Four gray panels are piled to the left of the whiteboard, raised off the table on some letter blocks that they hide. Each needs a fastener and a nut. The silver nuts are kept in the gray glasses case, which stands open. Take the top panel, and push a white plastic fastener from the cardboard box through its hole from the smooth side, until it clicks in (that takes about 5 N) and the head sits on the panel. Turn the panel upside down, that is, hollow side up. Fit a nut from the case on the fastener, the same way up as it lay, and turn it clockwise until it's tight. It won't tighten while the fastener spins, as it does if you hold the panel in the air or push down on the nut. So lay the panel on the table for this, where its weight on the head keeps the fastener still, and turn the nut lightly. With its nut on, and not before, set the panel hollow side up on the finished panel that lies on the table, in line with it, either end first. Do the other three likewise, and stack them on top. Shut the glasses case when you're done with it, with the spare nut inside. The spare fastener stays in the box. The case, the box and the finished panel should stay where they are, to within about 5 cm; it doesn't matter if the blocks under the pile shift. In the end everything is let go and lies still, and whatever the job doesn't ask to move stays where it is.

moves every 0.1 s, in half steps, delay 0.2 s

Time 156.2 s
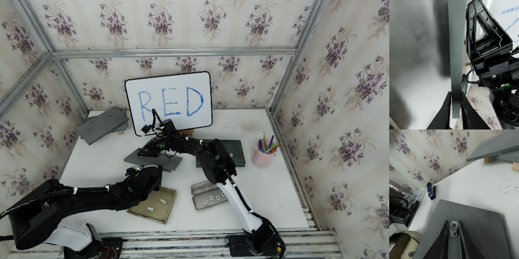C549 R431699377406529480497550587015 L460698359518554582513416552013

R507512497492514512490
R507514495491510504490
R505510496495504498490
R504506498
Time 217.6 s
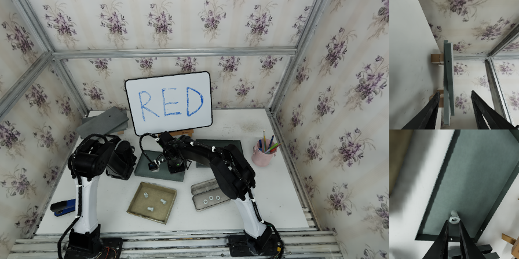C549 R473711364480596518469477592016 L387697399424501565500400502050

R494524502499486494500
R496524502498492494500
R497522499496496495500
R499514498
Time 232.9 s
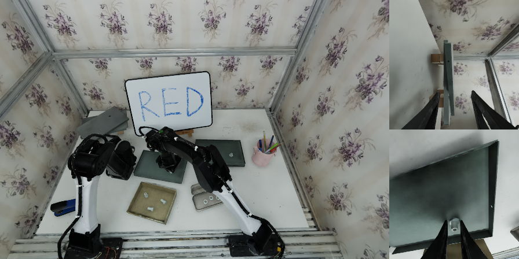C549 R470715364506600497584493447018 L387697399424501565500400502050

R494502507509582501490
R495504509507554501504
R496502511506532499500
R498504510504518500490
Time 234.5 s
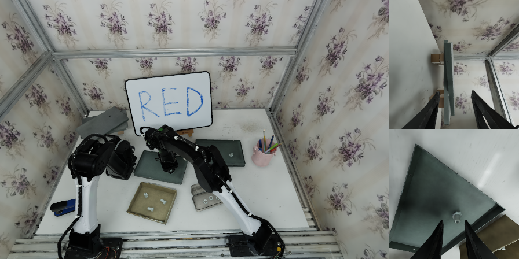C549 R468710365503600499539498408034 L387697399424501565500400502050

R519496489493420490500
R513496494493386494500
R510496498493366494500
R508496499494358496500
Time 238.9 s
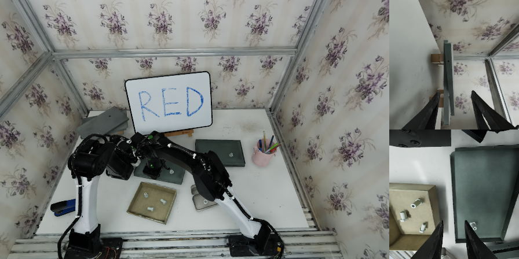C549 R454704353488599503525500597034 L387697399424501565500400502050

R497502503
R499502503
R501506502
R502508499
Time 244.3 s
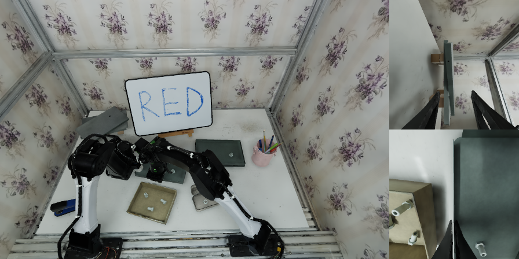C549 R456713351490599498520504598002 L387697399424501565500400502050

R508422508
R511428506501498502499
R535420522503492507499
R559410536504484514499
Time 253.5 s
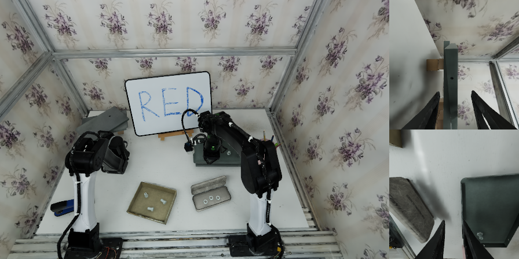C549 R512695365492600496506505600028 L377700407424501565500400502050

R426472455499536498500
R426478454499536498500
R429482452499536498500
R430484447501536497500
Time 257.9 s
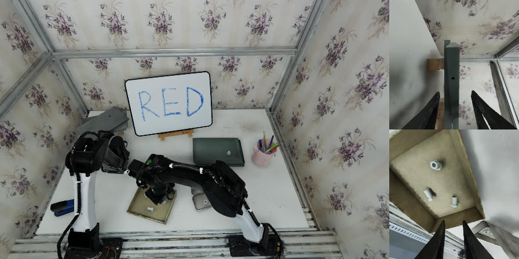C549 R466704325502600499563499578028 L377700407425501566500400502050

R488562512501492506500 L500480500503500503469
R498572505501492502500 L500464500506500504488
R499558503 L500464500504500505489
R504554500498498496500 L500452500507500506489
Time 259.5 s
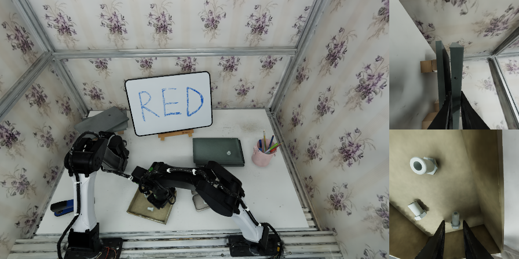C549 R465716325501600500560500580028 L377697407425499566507400506012

L499428498522500499490
L499428498522500499490
L499432498522500499490
L499446498519500498490
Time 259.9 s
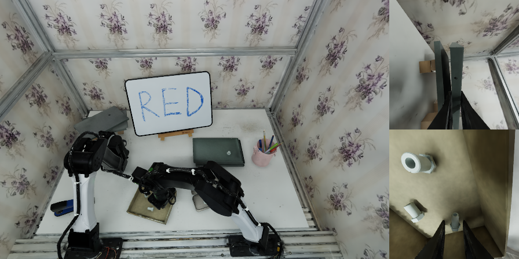C549 R466717325502600499560499580028 L377695407425498566507400506012

L497468499513500499490
L497490499506500499490
hold
hold
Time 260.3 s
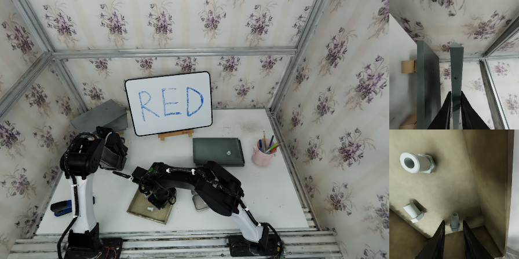C549 R466717325502600499560499580028 L377687407425493566507400498012

L497504499
L498506501
L500506500
L500506500
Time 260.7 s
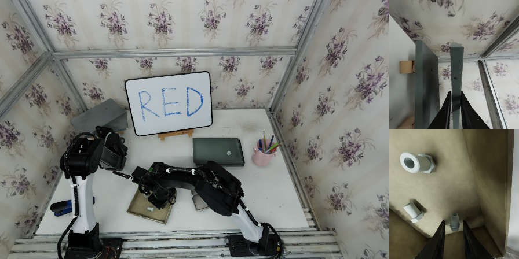C549 R466717325502600499560499580028 L377687407425492565507400496012

L500506500
L500506500
L501506502
L501506502
L501504502
L501504502
L501504502
L501504502
L501504502
L501504502
R500500500500500500472 L501504502
R500500500500500500472 L501504502
R500500500500500500485 L501504502
R498500501500500500485 L501504502
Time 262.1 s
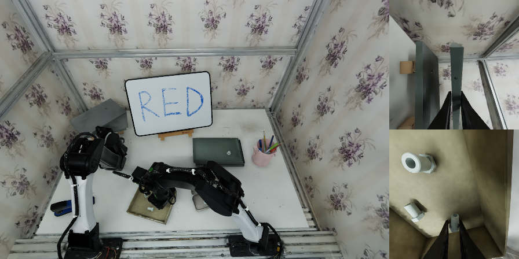C549 R466717325502600499560500580016 L377687407425492565507400496012

R498500501500500500485 L501504502
L501504502
L500504500
hold
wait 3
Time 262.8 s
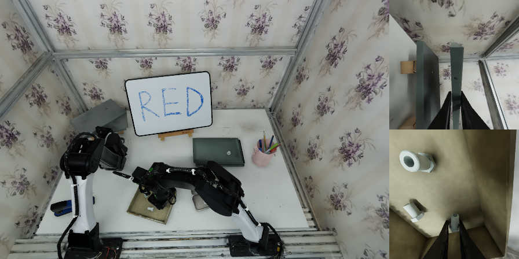C549 R466717325502600499560500580016 L377687407425493566507400497012

R502466499500510500490
R508434499499520498490
R503434501500536500490
R499444503501546502490
R503464501501554502490
R504478500500558500490
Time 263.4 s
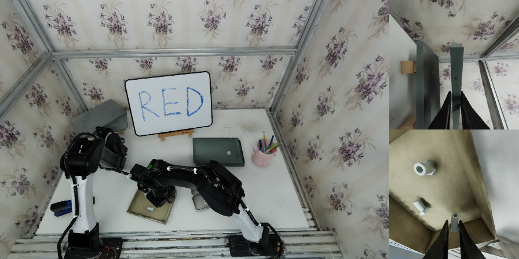C549 R465712325501600499567500574016 L377687407425493566507400497012

R503480503500560500490
R502480504500562500490
R498480505501562502490
R497482503500562500490
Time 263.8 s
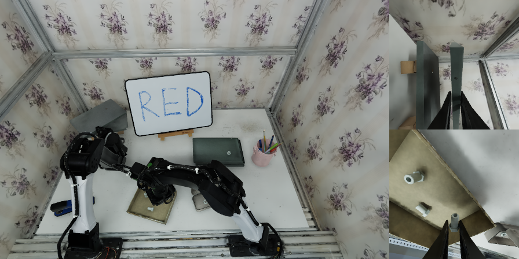C549 R465710326502600499584499554016 L377687407425493566507400497012

R499484503500562500490
R499486503500562500490
R502490504499562498490
R503490503499564498490
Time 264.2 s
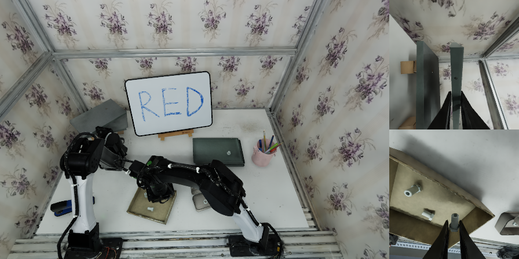C549 R464708327501600500596499529016 L377687407425493566507400497012

R502490504499564498490
R502494504499564498490
R501494502499562498490
R502496504499562498490
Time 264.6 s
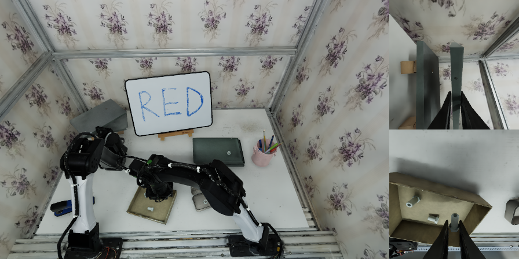C549 R464707327500600500600500500016 L377687407425493566507400497012

R494502507498562501490
R487508510500560504490
R489524509501546502490
R492538506500532500490
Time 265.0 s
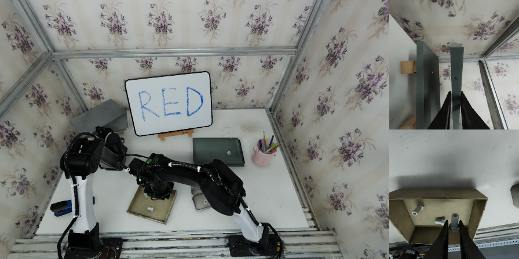C549 R463706328499600500597501475016 L377687407425493566507400497012

R497548503499520498490
R504552500498512496490
R508542499498508494490
R507536497498506494490
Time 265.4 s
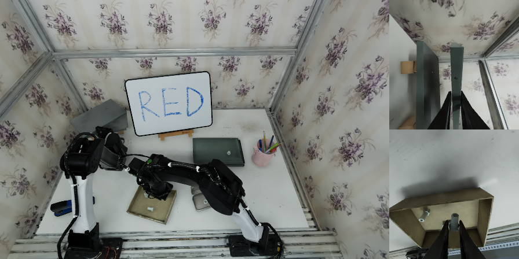C549 R461709329496600501591504458016 L377687407425493566507400497012

R509534496497504493490
R513536494496504491490
R517538493496502491490
R518538492496502491490
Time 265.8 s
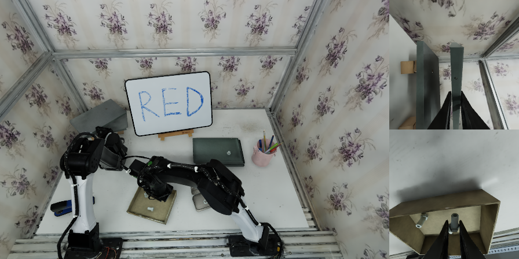C549 R461711329496600501590504456016 L377687407425493566507400497012

R518536492496502491490
R515530494496502491490
R511526495497502493490
R511524495497502493490
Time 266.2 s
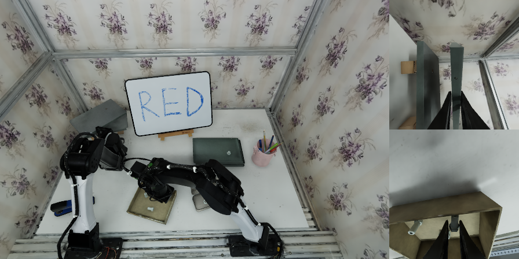C549 R462713329498600500590502456016 L377687407425493566507400497012

R511522495497502493490
R512522497497502493490
R512522497497502493490
R511520495498502494490
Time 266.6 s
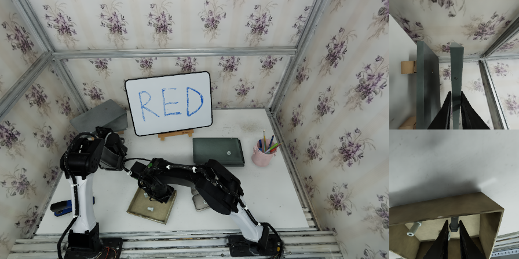C549 R462714329498600500590502456016 L377687407425493566507400497012

R509512496
R504504498
hold
hold
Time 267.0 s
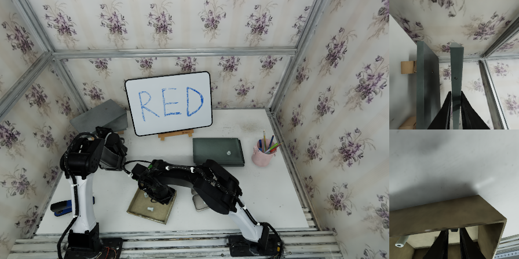C549 R464717328501600499589499455016 L377687407425493566507400497012

R499498503500500500514
R499500503500500500511
R499500503500500500509
R493500505
R493500505
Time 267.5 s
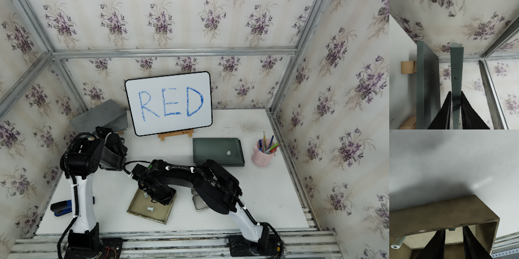C549 R465717328503600498589497455026 L377687407425493566507400497012

R493500505
R504458500498496496500
R515418496497494493500
R506412498498480496500
R503424497502466499500
R509450492502456499500
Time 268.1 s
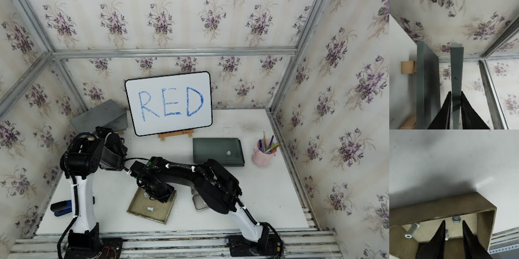C549 R463714329501600498589498455026 L377687407425493566507400497012

R511462491501448497500
R511466491502444499500
R508464492502442499500
R506466493503442501500
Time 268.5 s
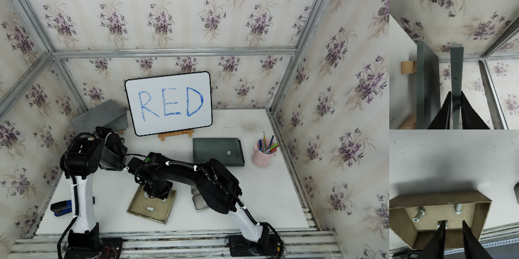C549 R462708329501600498596498472026 L377687407425493566507400497012

R507464495503442501500
R507466495503442501500
R507466495503442501500
R505466496503442501500
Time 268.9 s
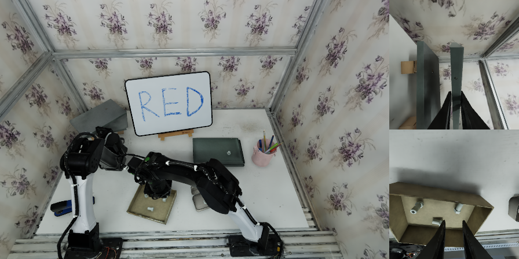C549 R462707329502600498600498497026 L377687407425493566507400497012

R505466496503440501500
R505466496503440503500
R505468496501440502500
R504468494501442502500
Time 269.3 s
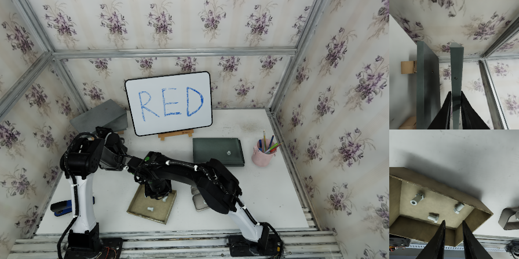C549 R462707329502600498597499522026 L377687407425493566507400497012

R504468494501442502500
R506470493501416502500
R506472493501390502500
R506472493502370504500
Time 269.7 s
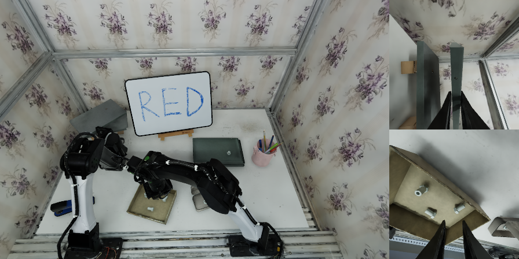C549 R462706329502600498588500548026 L377687407425493566507400497012

R504472494502360504500
R505472496502356504500
R504472494502352504500
R504472494502352504500
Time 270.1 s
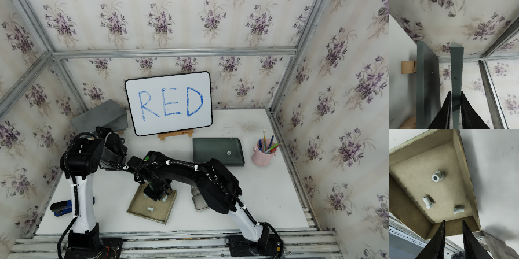C549 R463706329502600498548501588026 L377687407425493566507400497012

R504472494502350504500
R504472494501350502500
R503472492499350503500
R503472492499350503500
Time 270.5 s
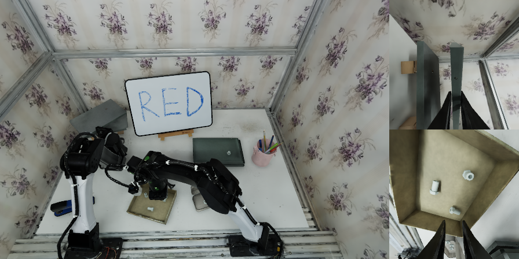C549 R463706329502600499482501598026 L377687407425493566507400497012

R502472490499350503500
R502472490499390503500
R502472490499430503500
R502472490499460503500
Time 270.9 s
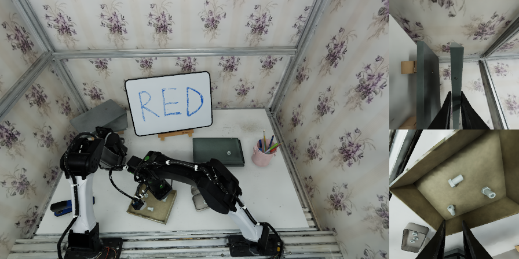C549 R464706330502600499424502565026 L377687407425493566507400497012

R504472489499478503500
R504474489499486503500
R504474489499492503500
R503476492
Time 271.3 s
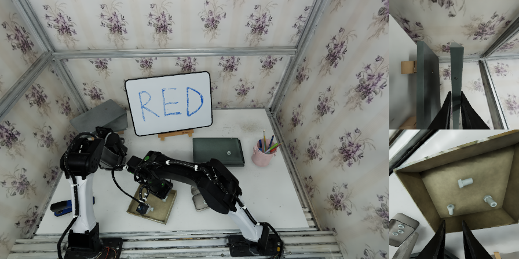C549 R464706330502600499412502547026 L377687407425493566507400497012

R502480495
R500490496
R500500496
R500504496
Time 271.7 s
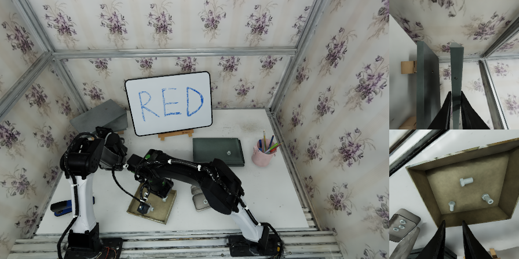C549 R464702330501600500410501544026 L377687407425493566507400497012

R499504498
R499504498
R500504500
R500504500
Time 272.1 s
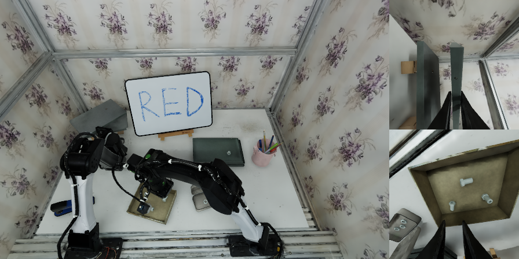C549 R464702329501600499410501544026 L377687407425493566507400497012

R500504500
R500504500
R500504500
R500504500
hold
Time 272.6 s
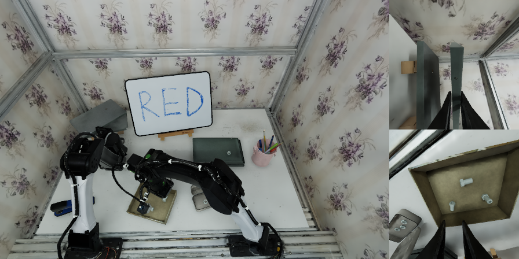C549 R464702329501600499411501545026 L377687407425493566507400497012

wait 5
R503504501500516500500
R503504503500532500500
R503502503500544500500
R505502502500550500500
R505502502500554500500
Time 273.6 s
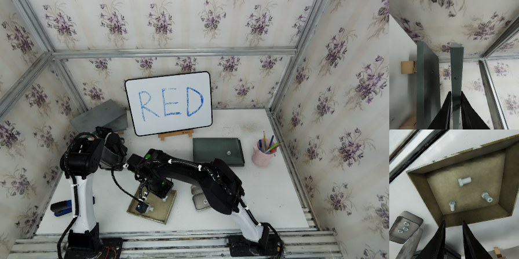C549 R464702329501600499415501552026 L377687407425493566507400497012

R507502501500554500500
R506500504500556500500
R507498506502556499500
R506498508503558501500
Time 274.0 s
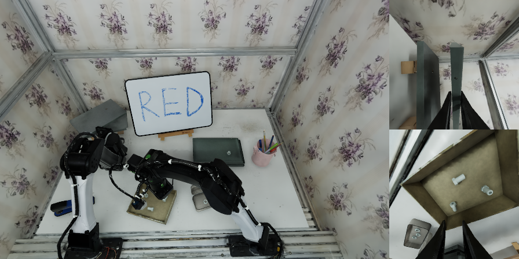C549 R465703329501600499430502571026 L377687407425493566507400497012

R507498510503558501500
R507498512503558501500
R506498515503558501500
R506498515503558501500
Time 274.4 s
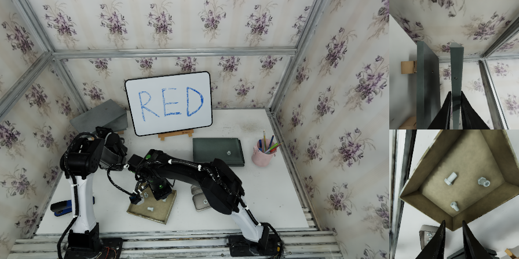C549 R465703329502600499451502587026 L377687407425493566507400497012

R508498514503558501500
R507498512503558501500
R507498512503558501500
R507496510503588501500
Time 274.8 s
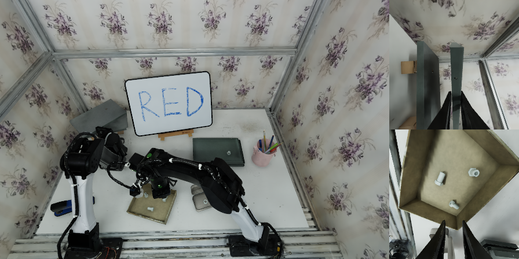C549 R466703330502600499476502597026 L377687407425493566507400497012

R504496509503616501500
R503496507503640501500
R502496506503652501500
R502496506503660501500
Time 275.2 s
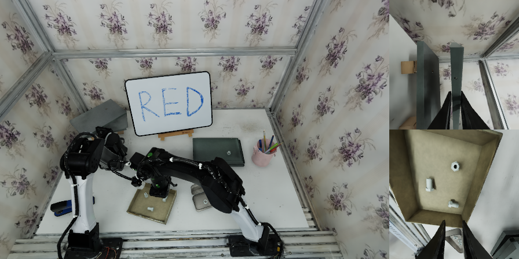C549 R466703330502600499518501598026 L377687407425493566507400497012

R503496507504664500500
R503496507504664500500
R504496509504666500500
R504496509504666500500
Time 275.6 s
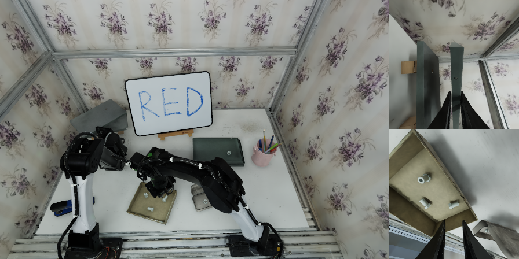C549 R465703330502600498580500560026 L377687407425493566507400497012

R504496509504666500500
R504494509504620500500
R503494512504576500500
R503494512505538502500
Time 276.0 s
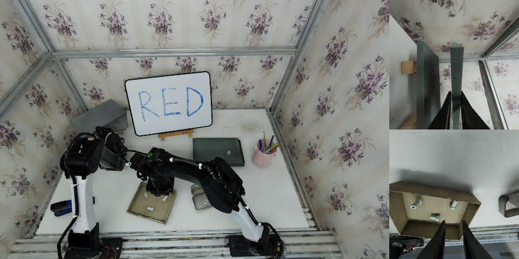C549 R465703330502600497599498487026 L377687407425493566507400497012

R503494512507520501500
R503494512507510501500
R503494512507506501500
R503492512507504501500
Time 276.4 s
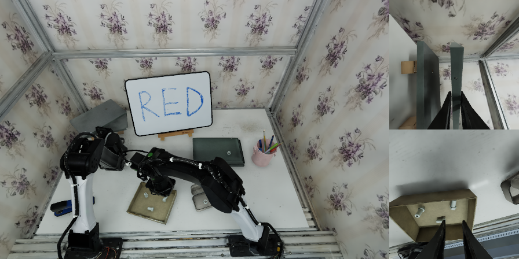C549 R465704330502600496594497466026 L377687407425493566507400497012

R503492512507500501500
R502492510
R501496506
hold
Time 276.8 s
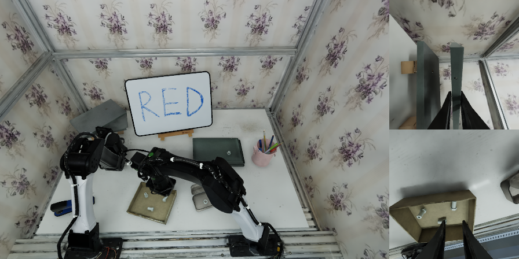C549 R465703331501600498593498462026 L377687407425493566507400497012

hold
hold
hold
R498502496497484499500
